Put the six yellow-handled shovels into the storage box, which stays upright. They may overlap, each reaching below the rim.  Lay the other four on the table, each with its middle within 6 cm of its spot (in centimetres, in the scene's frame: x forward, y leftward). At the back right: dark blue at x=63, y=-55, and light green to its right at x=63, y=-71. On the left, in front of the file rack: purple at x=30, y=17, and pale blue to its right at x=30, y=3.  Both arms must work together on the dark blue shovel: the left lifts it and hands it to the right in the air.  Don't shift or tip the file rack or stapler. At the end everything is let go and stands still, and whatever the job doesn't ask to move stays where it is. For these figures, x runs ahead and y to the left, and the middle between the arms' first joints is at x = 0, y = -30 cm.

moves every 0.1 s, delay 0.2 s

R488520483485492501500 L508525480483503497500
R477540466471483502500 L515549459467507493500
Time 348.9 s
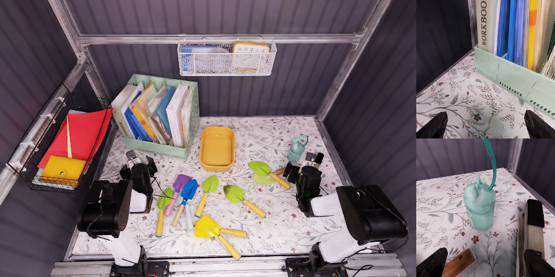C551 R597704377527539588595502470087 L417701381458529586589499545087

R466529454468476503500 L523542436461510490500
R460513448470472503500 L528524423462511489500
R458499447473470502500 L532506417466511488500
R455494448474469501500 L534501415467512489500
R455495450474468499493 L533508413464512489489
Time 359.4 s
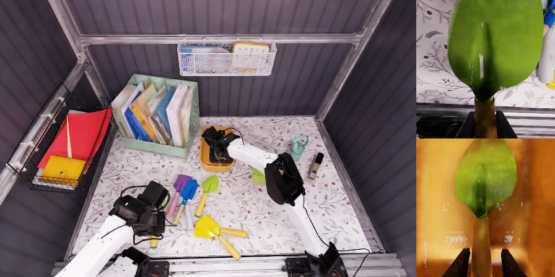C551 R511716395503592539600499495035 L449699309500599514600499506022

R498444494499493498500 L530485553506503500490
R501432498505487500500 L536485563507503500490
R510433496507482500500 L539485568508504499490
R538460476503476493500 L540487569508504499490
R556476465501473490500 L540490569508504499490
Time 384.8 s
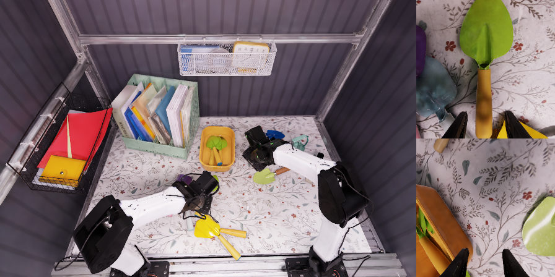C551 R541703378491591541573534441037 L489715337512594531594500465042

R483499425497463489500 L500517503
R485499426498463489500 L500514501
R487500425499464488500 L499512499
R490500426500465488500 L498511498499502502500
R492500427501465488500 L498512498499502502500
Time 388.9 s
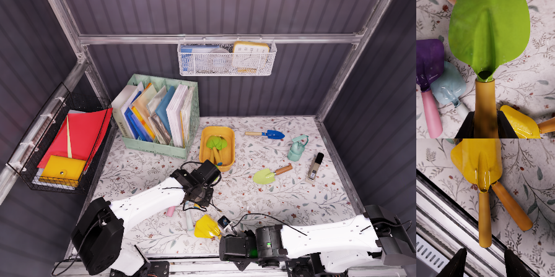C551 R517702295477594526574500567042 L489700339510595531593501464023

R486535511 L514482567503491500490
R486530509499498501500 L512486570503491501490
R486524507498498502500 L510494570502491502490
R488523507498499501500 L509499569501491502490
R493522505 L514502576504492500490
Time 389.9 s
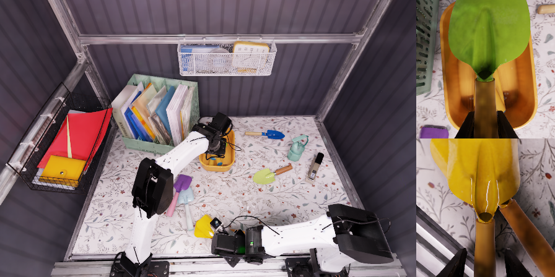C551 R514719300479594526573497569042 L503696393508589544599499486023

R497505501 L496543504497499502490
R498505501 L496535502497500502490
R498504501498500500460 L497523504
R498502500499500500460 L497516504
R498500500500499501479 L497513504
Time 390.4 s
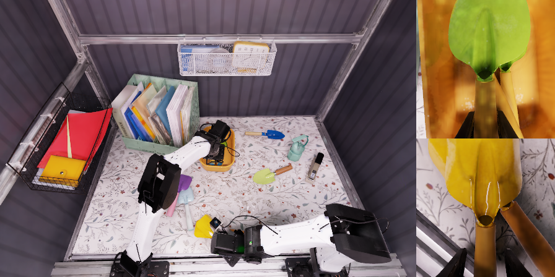C551 R513720301479595525573498569022 L502709393505591541599501487023

R499500499500499500479 L497513504
R499500499500500500479 L497513503
R508495498499500496490 L496513503
R518490498499500492490 L498512502
R515475498499500493490 L498508501499500500514
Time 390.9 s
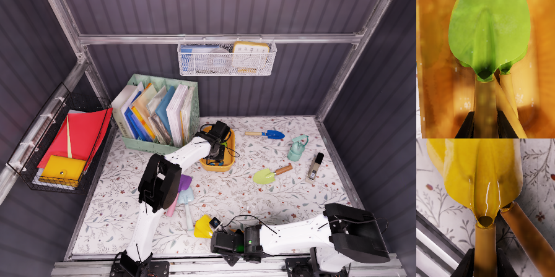C551 R513720301479595524573498569022 L502711394505591541599501487023

R510460499499500495490 L500503501500500500513
R504450500500500499490 L501500500500500500511
R497446501501500503490
R496454501501500504490
R497462502501501504490
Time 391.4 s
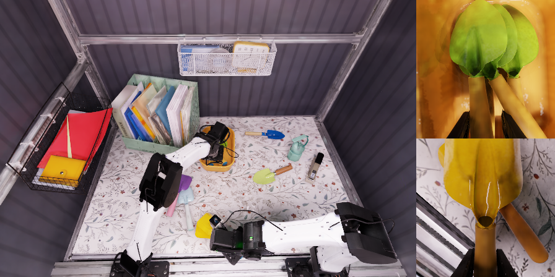C551 R513707300481595523572497569022 L501712395504591541599501488034

R500475501
R501482501
R501486501
R500487502
R498486501501501503490
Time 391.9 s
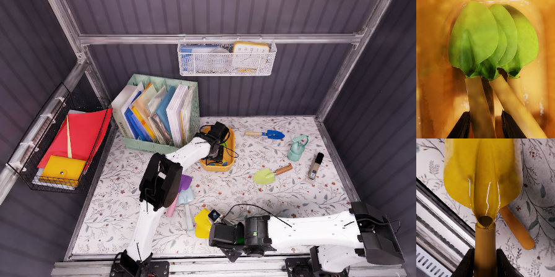C551 R513702301482596523572497569022 L501712395504591541599501488034

R498486501501501503490
R498488501501501503490
R499492502
R500497502 L501498501
R501500501 L501498501
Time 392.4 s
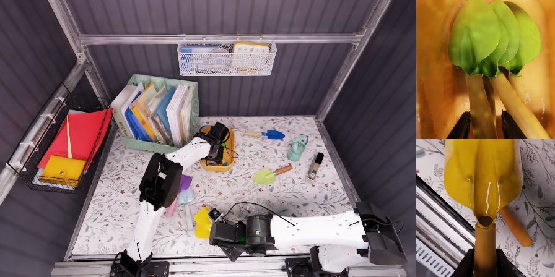C551 R512699301479595523572499569022 L500712394503592540599502488034

L501498501
hold
hold
hold
hold
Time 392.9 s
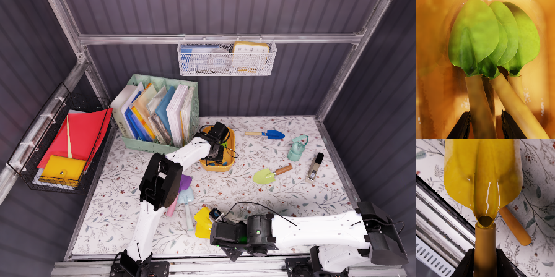C551 R513699301479595524573499568022 L501712394504591540599501488034

hold
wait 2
L494494490496500502500
L488488480492500505500
L496460489497501502500
L506432503505502497500
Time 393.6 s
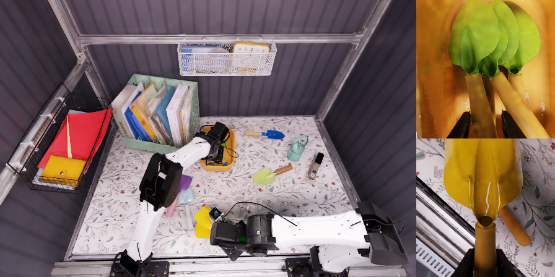C551 R513699301479595524573498568022 L500712393502593538599503488034

L502422498511504493500
L491427484513505492500
L469458455507507496500
L459481442505508498500
R501498509 L454500437503508499500
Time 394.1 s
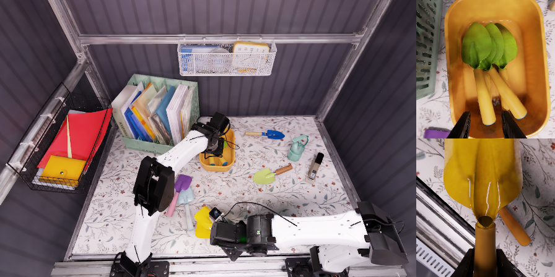C551 R513699301479595524573498568022 L496692385507590543599501483034

R502496518501501499490 L455508439503508498500
R500490538501506500490 L456508442504508497500
R498483553502510501490 L456506442505509497500
R496482565502513501490 L457506440505509497500
R497486568502513500490 L458509439504510497500
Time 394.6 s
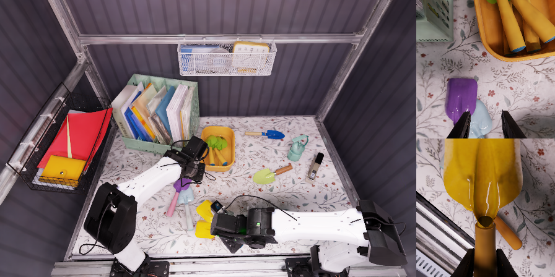C551 R513696311480594527579499562022 L477698358508591540597502475034

R499493569501513499490 L460512442503509497505
R501497570501514498490 L462513444503508497505
R501500569500514498490 L468511454503506498500
R501503569500514498490 L473511460502505498500
R503505568499514497490 L480509472502504498500
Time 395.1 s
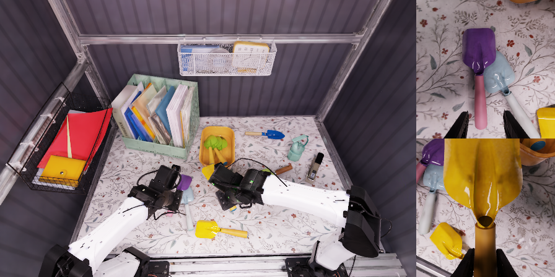C551 R512690342485592535592500540022 L460701335513589544595501469039

R504506567499515496490 L485509478501502498500
R506507566499515495490 L493508485
R507508564498516495490 L498507490
R499506572501515499490 L500507493
R491504580505515503490 L500507494
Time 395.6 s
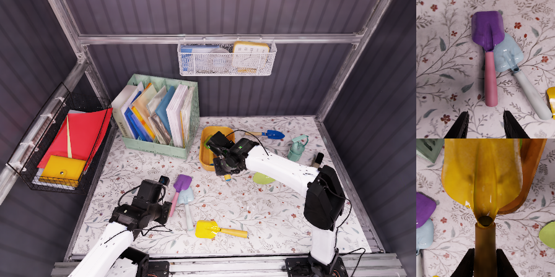C551 R512690372495592539598498518022 L454702329515587547595501468039

R490519569505511504490 L499507494
R493535552504508502490 L499507494
R501550524498504498490 L499505496
R502554510497502497490 L501501498
R501543501497501498490
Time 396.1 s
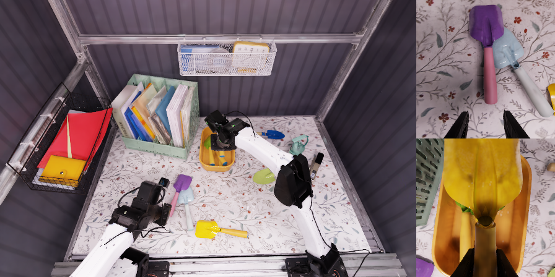C551 R511697398498589545600501502022 L454704328515588545594500467039

R501536497497500498490
R500524500
R499518501
R500517499
R501517498
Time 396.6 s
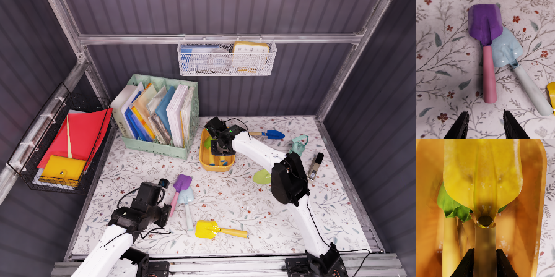C551 R511705398499590544600500502022 L454704328516588545594500467039

R501517498498500498514
R502517497497500498513
R502515497497500498511
R502511497
R501503498
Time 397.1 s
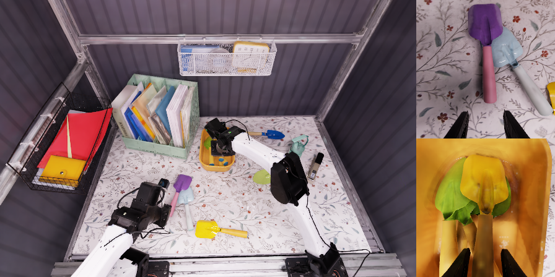C551 R511708398500590543600499502034 L454704328516588545594500467039

R501503498
R501503498
R501503498
R501503498
R501503498
R501503498
R500502498
R500502497
R501502498
R501502498
R501502498
R500502498
R501502498
R501502498
R501502498
R505495491496500497500 L506499518506497498500
R510488485493500495500 L512497535513494495500
R505465487496497497500 L517514539510495496500
R498443492500494500500 L519530535505497498500
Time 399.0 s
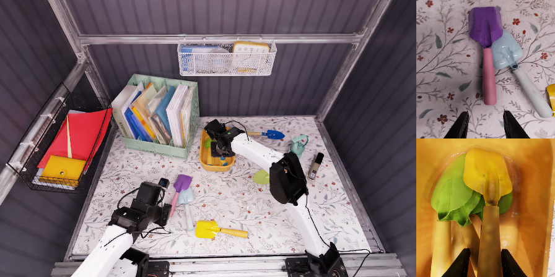C551 R512708397501591541600498502034 L455703331517585550595500468039

R486426494508486506500 L514538525500498500500
R475414494514478511500 L509536520499498501500
R485436465510470509500 L505523516501498500500
R494451443508465508500 L504516513501498500500
R501467430506462506500 L502508508
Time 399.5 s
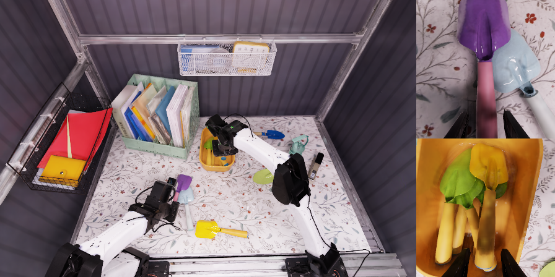C551 R514697386497594534598496521034 L459720337514588545595500470039

R497473434507461508500 L501504505
R492477441509461509500 L500501503
R492479441509461510500 L500501502
R493480441508461510505 L499502501
R493480441508461510505 L499502500
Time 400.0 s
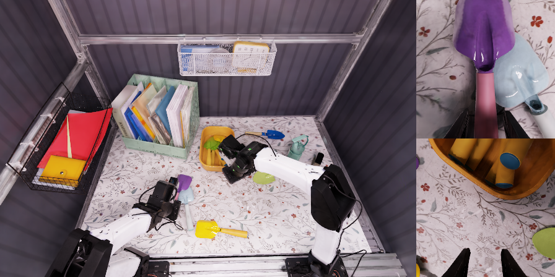C551 R522701353486597521579498561035 L459721339515587546596500471039

R493482442508462510500 L499502500499500501461
R494485441507463510500 L500501500499500501461
R494487444506466510500 L496498491495500502478
R494488448506468509500 L493494482491500504478
R492486457506473510500 L495478486493500503478
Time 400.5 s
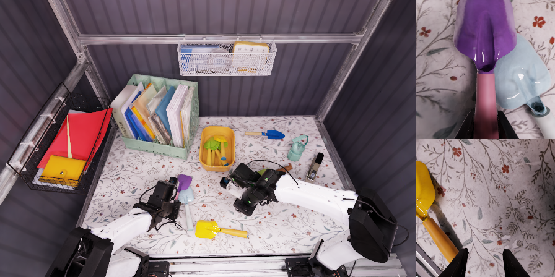C551 R527704327479597510548501587039 L459722339514587546596500471023

R490486465506477510500 L497464493496500502490
R488484477505483510500 L501458503501501500490
R487484484505487510500 L504457510505501498490
R486483494505492510500 L503471506504501499490
R486482499505495510500 L502484501
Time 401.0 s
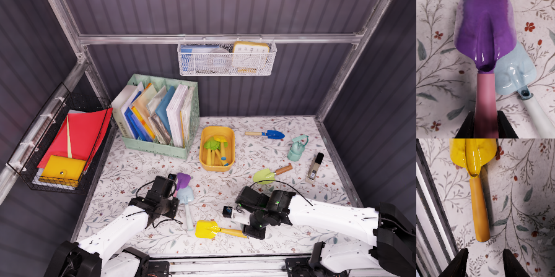C551 R530706312477597504524502597039 L459711339513589545596500472023

R484480503505497510500 L501490500
R484480504505497510500 L502490502
R484480504505497510500 L502489503
R484480504505497511500 L502489504
R485482504504498510500 L502489505503500499490
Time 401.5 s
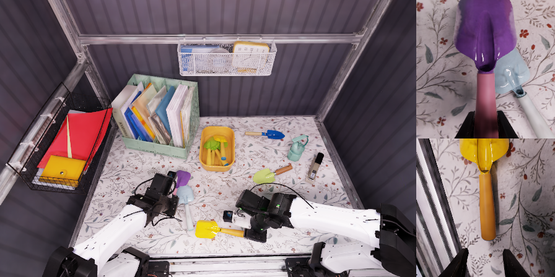C551 R530706310477597503521502598039 L459710338512589544596501471023

R488487504503499507500 L502491504
R491492503502499504500 L502495502
R494495502 L501499500
R496496502
R499498501
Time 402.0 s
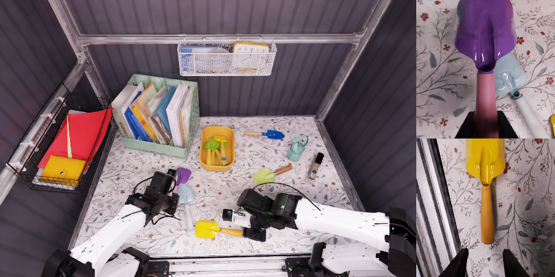C551 R526702311469595506519500598039 L459707339513588546596501471023

hold
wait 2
R489504505502500504500 L490501501500493500490
R478508510504499508500 L480502501499487500490
R476524509503498506500 L462502503500478499490
R481542505500498501500 L448503504500471500490
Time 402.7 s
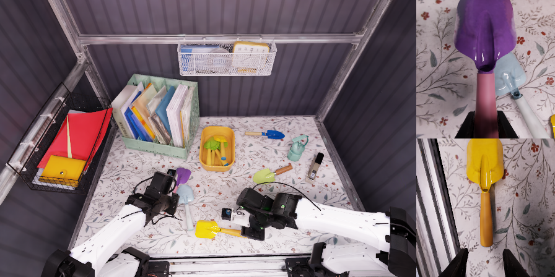C551 R523701312465593508519498598039 L458707339512588547597500475023

R491551499498498496500 L439505503500466500490
R497549496498498495500 L436510500499464500490
R499536496498499496500 L434513498498463500490
R501528496499499497500 L434513497498463500490
R503519497 L435512500499463500490
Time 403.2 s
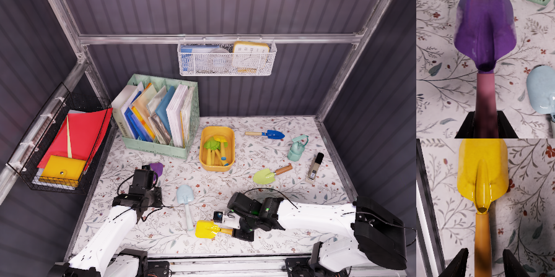C551 R518715313467594506516499599039 L435705343491586550598499519023

R505515496 L435510504501463500490
R507512496499500497500 L437506512505466501490
R508512496498500497500 L438501520508470502490
R509513496498500496500 L458514515506480502490
R509513496498500496500 L476529506502488501490
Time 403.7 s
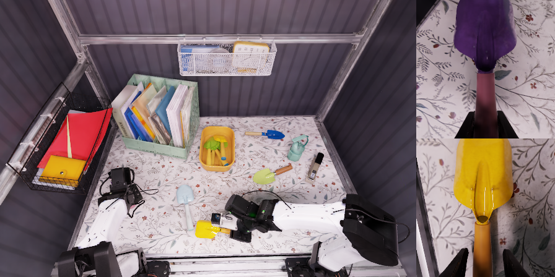C551 R517717313465593507516499599039 L410710343470587538578500563023

R509511496498500496462 L492535497498495500490
R506506498499500498461 L499537489495498499490
R511498495498500495478 L500524491496498499490
R520493491496500491478 L499514494
R518478492496500492478 L498508496
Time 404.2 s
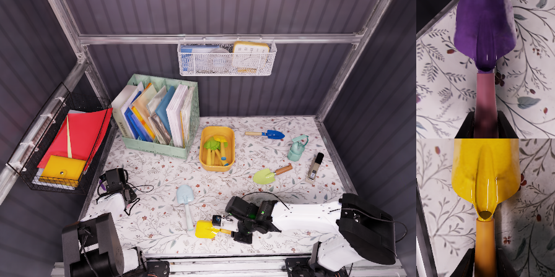C551 R519719312468595505515500599023 L405719344467588534572500570023

R513462494497501494490 L498509495
R505453498499501498490 L499509494498499501521
R496447503501501502490 L499509494498499500521
R493452504502501504490 L500509493498499500519
R492459504502500504490 L500508493
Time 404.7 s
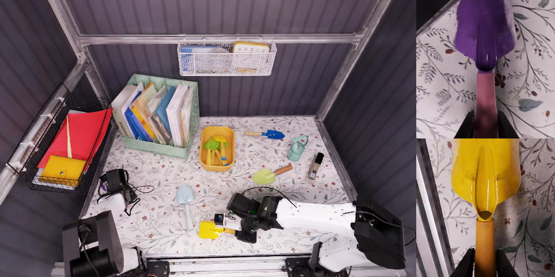C551 R521709311472596503515501599023 L405719345466587535571500570042

R496473502502501503490 L501506495
R498481501 L500503497
R498486501
R497486502
R496486502502501503490
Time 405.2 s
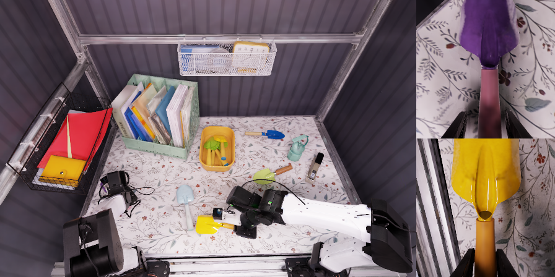C551 R520702312471596504515501599023 L405721343466588534571500571043

R495486503502501503490
R495487503502501503490
R496491503
R499496501
hold
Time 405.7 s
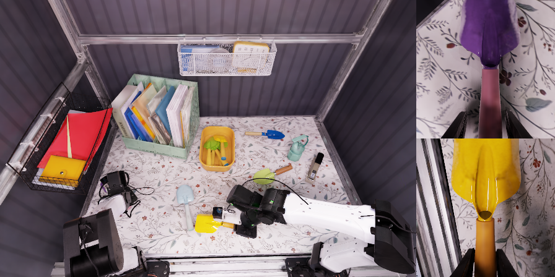C551 R519699312468595505516500599023 L405721343466588534571501571043

hold
hold
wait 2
R497497510500507502490 L506496484493500498500
R495494520500515503490 L511493468485499495500
R492488539501525505490 L513467472490498497500
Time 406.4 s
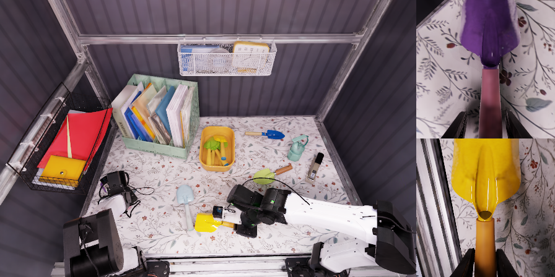C551 R519698313469595506518500598023 L406721341467589530571502571043

R489485554503532506490 L511441486498496499500
R488487565504537507490 L527440491503500500500
R488490569504539507490 L546455487502505499500
R489493570504540506490 L564482474496509497500
R489494571505540506490 L567496469494510496500
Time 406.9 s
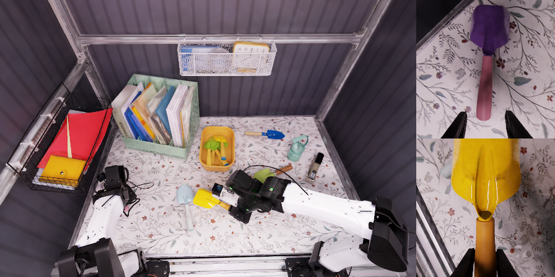C551 R516692330466592520551500586023 L414704338468589534573500569043

R490497571506540505490 L567499470494510497500
R493501571507540505490 L567500471495511497500
R495504571507541503490 L568500471495512497500
R498506571508542502490 L568499474495513498500
R500507569508542500490 L564497477496513499500
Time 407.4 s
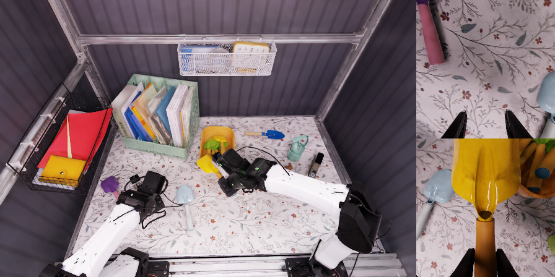C551 R511690354476589539585500553023 L446704329483592535589499546043

R505509565507542497490 L563494481497513499500
R503509565507540497490 L553493485498510499500
R502509566508538497490 L544493487498508500500
R493513569510532500490 L530494491499506500500
R486518571511526503490 L522494492499505501500
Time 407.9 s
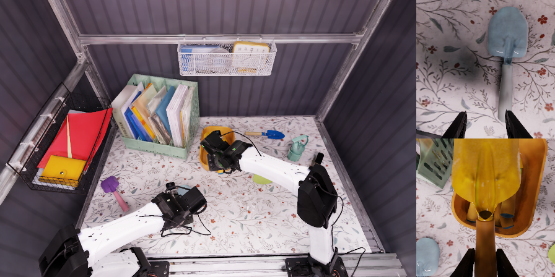C551 R504690380495584554600500509023 L471705321492594532597500524043

R497534549507518500490 L511494495
R510548527501512496490 L506494498
R520548507498507492490 L502495499
R517542504498505493490 L501495499
R513532505499504494490 L501494499
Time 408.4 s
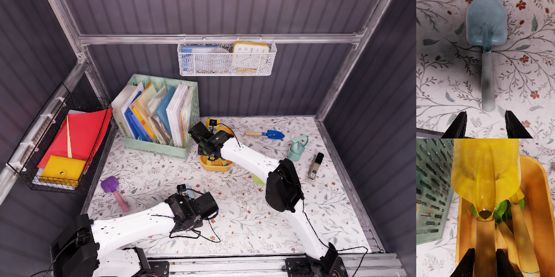C551 R500697395503580559599504489023 L476705319493594532598500520043

R510523507501503495490 L501494499
R509519507501503496490 L501495499
R509519507501503496490 L499498499
R511520506500503495514 L498500499
R511520505500503495513
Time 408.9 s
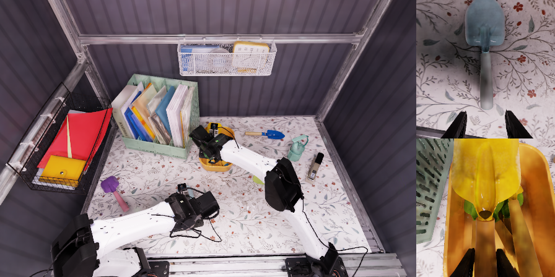C551 R501700395505581559599503489023 L477703319493594532598500520043

R510519504500502495512
R508515502499502496500
R504509500
hold
R499498499
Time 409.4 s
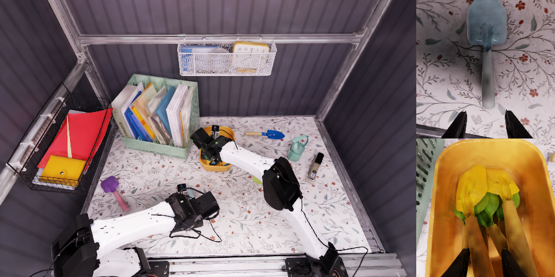C551 R503706397510580559599498486035 L477703319492595532598501520043

R499497499
R499498500
R499498500
R499498500
R499498500
R500498500
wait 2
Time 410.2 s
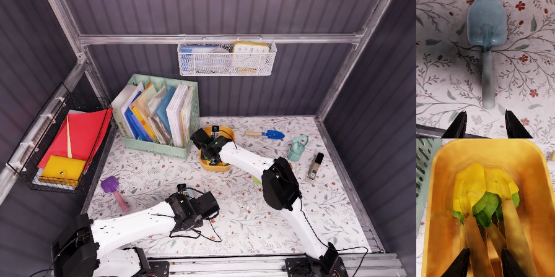C551 R503706397510580559599498486035 L477703319492594532598501520043

hold
R504492494498500498500 L508506507502500497500
R510486489495500495500 L515512513504501494500
R509464489498503499500 L511523515503500495500
R507445491501507503500 L503533514501500498500
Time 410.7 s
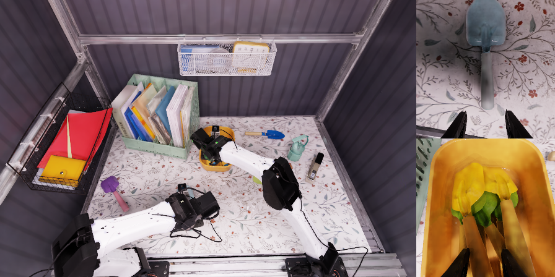C551 R504704396512581558599496486035 L479704320494594533598499520043

R510435496507515512500 L497533512
R514428499512522518500 L498530510
R536458486510528517500 L500524509500502499500
R554479475509532515500 L499523507
R567498468508535513500 L497521504498501501500
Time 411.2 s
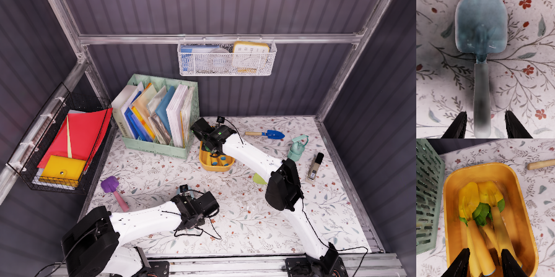C551 R510688393514579560593509466035 L478716324493594534598499521043

R566503472511536514500 L494520500497501501500
R563505477514537515505 L496514499
R562506477515537514505 L496509498
R560504476516536513500 L498505498
R560504475517536511500 L498505496
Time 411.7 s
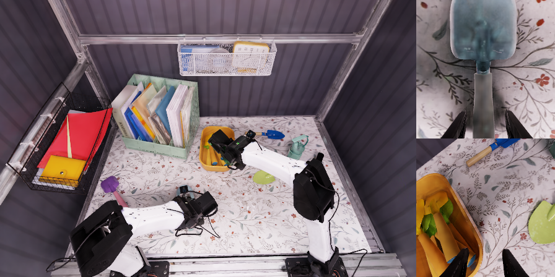C551 R534694380530578554572518433040 L477720326492594533598501522043

R558505475516533509500 L498505496
R556506476514530507500 L497505496
R548505479512524504500 L498505496498501500460
R541503481510520503500 L498503497499500500460
R530501485508514501500 L493494493497500503478
